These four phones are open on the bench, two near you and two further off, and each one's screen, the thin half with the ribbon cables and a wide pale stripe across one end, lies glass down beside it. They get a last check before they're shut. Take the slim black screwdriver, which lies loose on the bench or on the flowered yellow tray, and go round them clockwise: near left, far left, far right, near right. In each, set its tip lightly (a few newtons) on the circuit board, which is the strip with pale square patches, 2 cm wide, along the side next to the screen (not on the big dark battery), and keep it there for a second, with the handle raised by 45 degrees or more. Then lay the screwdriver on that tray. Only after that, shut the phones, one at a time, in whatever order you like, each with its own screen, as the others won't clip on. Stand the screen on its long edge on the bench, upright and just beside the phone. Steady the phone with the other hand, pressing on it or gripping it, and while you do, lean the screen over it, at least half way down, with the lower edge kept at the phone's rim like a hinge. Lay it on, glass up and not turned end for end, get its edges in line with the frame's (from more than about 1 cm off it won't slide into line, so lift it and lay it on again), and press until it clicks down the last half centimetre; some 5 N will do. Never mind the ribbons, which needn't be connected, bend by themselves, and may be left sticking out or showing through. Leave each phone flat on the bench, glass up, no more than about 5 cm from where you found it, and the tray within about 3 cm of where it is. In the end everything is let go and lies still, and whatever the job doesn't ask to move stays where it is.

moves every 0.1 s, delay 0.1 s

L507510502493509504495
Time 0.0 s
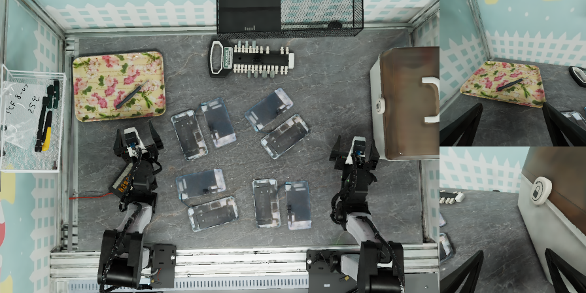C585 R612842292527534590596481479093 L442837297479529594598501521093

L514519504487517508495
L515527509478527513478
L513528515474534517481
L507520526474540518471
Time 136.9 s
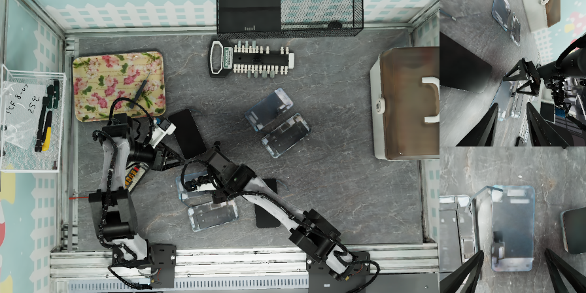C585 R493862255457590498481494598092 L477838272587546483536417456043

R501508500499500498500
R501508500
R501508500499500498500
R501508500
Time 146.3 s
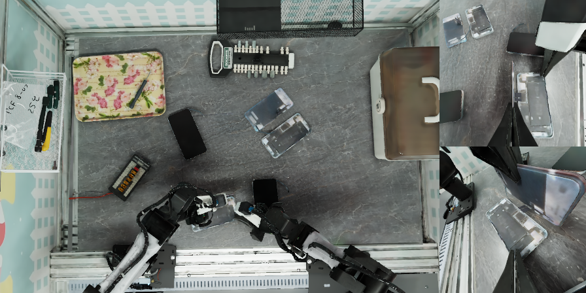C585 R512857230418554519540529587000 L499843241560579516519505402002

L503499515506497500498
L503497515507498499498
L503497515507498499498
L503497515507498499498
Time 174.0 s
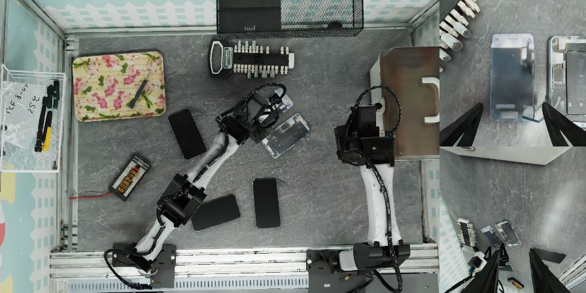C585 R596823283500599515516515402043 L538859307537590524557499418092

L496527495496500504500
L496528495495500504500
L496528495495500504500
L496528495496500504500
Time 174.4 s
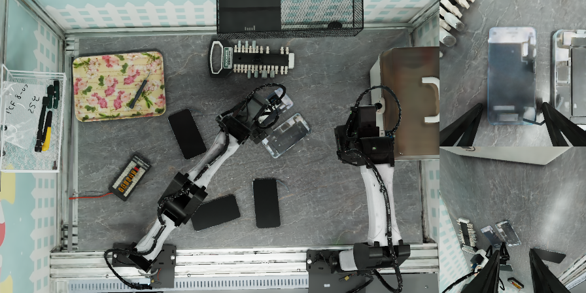C585 R596823283500599515516515402043 L538861306536590523557498418092

L496527495495500504500
L496530494495500504500
L495532493494500505500
L500500500500500500500
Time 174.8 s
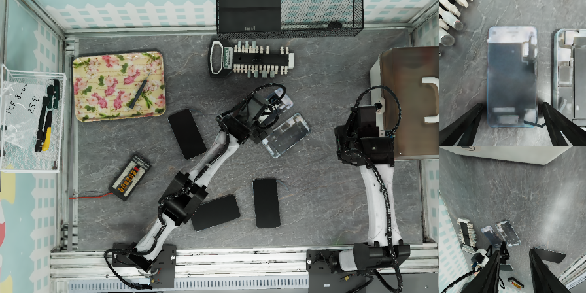C585 R596823283500599515516515402043 L538862307537590523557498418092

L500500500
hold
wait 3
L500501499500500500460
L500501499500500500460
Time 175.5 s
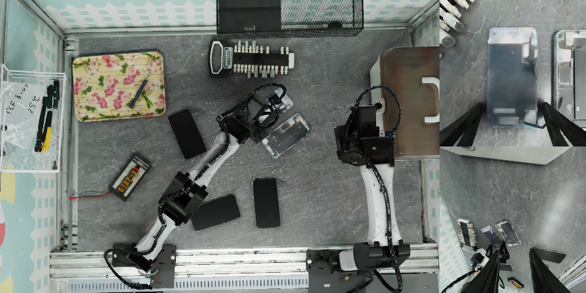C585 R596823283500599515516515402043 L538862307537590523557498418084

L500501500500500500460
L500501499500500500460
L499492498500500500460
L498484497
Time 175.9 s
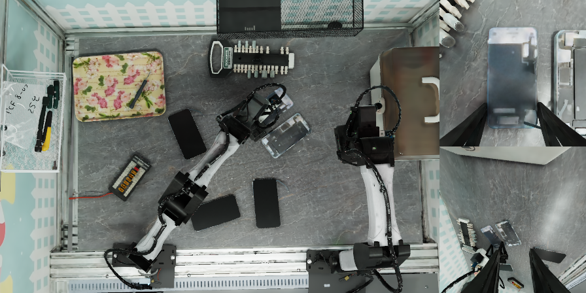C585 R596823283500599515516515402043 L538862307537590524557498418076

L496465499503499500490
L494447501505499501490
L500433509516499505490
L507426518528499508490
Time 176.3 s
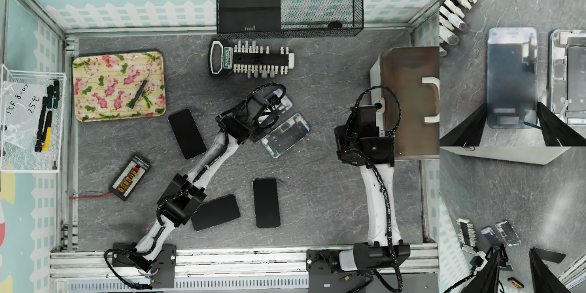C585 R596823283500599515516515402043 L537857306536590524557499418076

L515440506534502514490
L523457490535505519490
L528470480536507521490
L526474480537506522490
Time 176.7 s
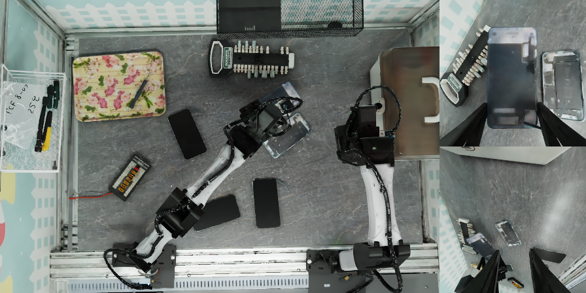C585 R596823283500599515516515402043 L542843305527585546552528419076

L523471485540504520490
L522463489542504517490
L523456489544503514490
L526452487545504512490
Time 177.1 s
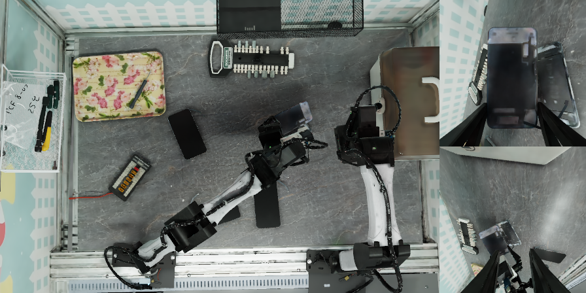C585 R596823283500599515516515402043 L551843294516572568531562428076

R500501499 L526452485544504510490
R501501498499500500500 L525453482543504508490
R498502495497501499500 L521456482540503506490
R494502492495502498500 L519460481538502504490
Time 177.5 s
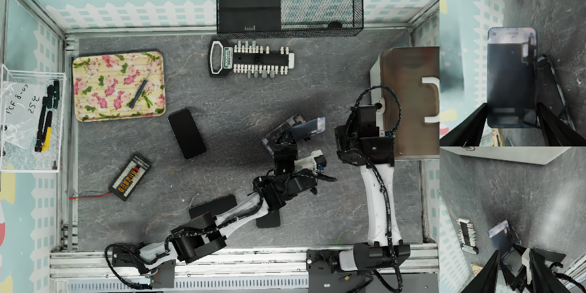C585 R596823283500599515516514402043 L560839286518545588512587453076

R489503490493501497500 L515466482535502503490
R485504490492500496500 L513475481533502504490
R484507491491500496500 L510491481528502506490
R486510492490501495500 L509499480524502506490
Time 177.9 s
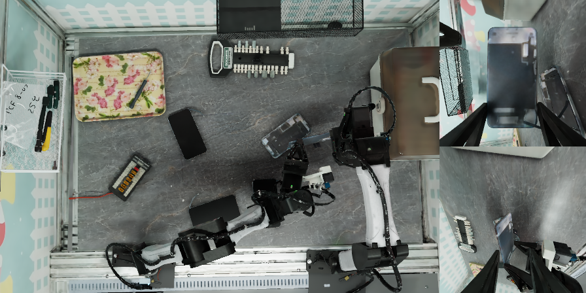C585 R591821280500599511516511402043 L566832280523516596503598482076

R487511495492501495500 L506503483517501504490
R488512498494500495500 L504505486511500502490
R490516501496500496500 L501501491507499500490
R492519504497500496500 L499499494504499498490
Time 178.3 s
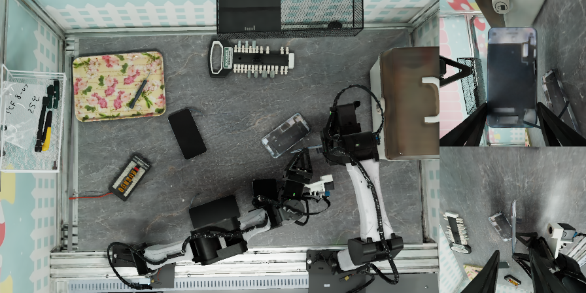C585 R586823279501600506517506402043 L569835276526504596494600498076

R496525504498500496500 L498499495503499498490
R499532504498500496500 L499501495502499497490
R502534499496500496500 L499502495
R503530496496500496500 L499504495
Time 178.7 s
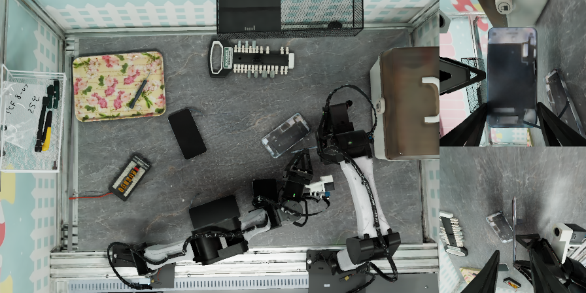C585 R584827280502600505517504402043 L569834276526501597495600500076

R503521497497500496500 L499505496
R502515498498500497500 L499504497
R502510500499500497500 L499502499
R502509499498499497500
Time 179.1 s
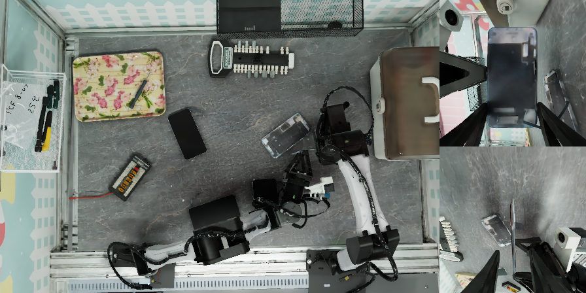C585 R584832279502600502517502402043 L569835275526500597497600501076

R502509498498499497500
R502509497498499497500
R502509497498500497500
R501506499
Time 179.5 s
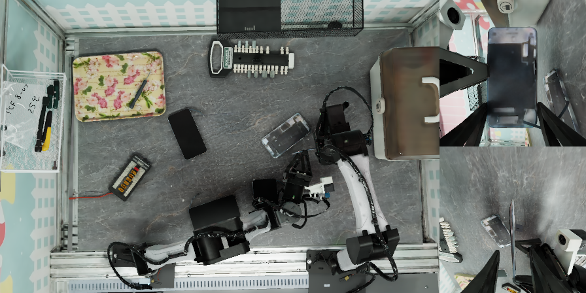C585 R585833278503600502517501402043 L569835275525499597497600501076

R501503500
R501502501
hold
hold
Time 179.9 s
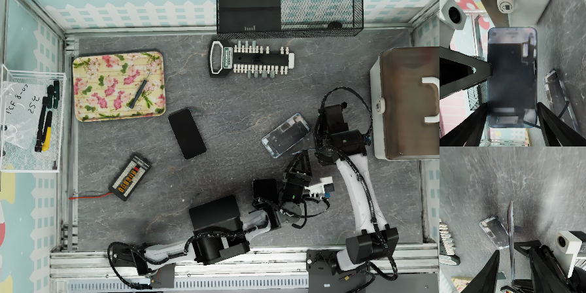C585 R585834278505600501518500402043 L569835275525499597497600501076

hold
hold
hold
R500499500500500500460
R500499500500500500460
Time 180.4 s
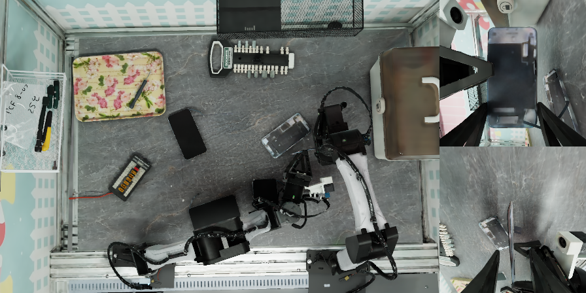C585 R585834278505600501518500402032 L569835275525499597497600501076

R500499499500500500478
R500498499 L500500500
R499498499
R499498499 L500499500
R499498500 L499499500500499501517
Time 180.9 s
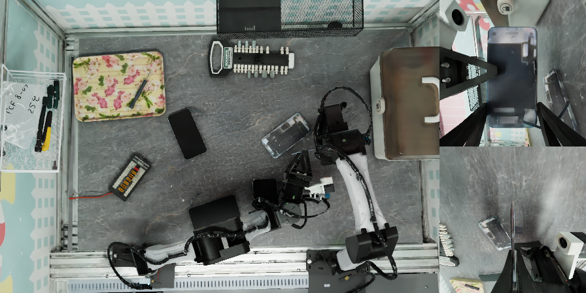C585 R585834278506600501518500402002 L569835275526499597497600501076

R499498500 L499499500500499501517
R499498500 L499499500500499501515
R499498500 L498499500500498500500
R499498501 L501501490499499500500
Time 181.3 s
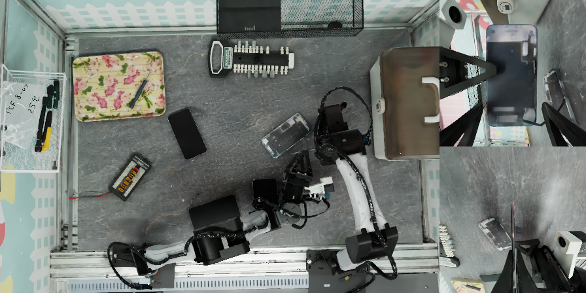C585 R585834278506600500517500401002 L569835275525500597497600501091

L504502481
R498500503501497501498 L513512472492511501500
R497501504501496501498 L521522467486522503500
R486503516503491502498 L504524482476526504500
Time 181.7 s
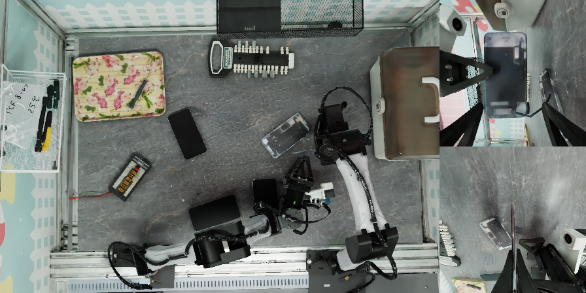C585 R585834278506600501517500401002 L570839269528504596493600498091

R475504527506486502498 L489513498469526500500
R459508542508479503498 L479504508462522496500
R449510551509475504498 L475504513458518494500
R444512556509474504498 L478510509456514494471
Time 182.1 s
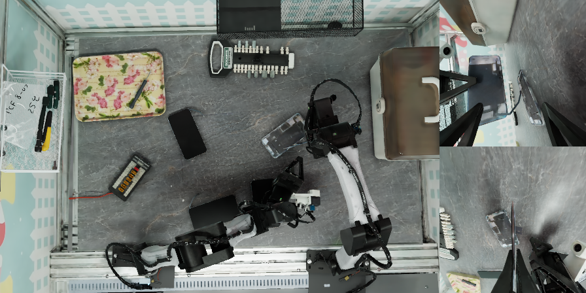C585 R577835287504600505530504405002 L564845270546531583485595472091

R445513556509474504498 L480517503454512495471
R455514545506478503498 L483515504462508495460
R465516535504483502498 L487505509471504495473
R482520516499489499498 L493504503481503496460
